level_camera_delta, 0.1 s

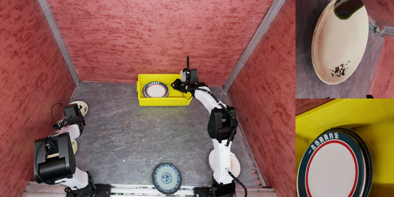R 204 736 714, -41 64 65, 87 50 6, 27. L -389 789 500, -38 62 69, -30 -79 54, 31. Camera 883, 3 78 63, 100 -4 0

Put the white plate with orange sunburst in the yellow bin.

R556494421494510496501 L500500500500500500499
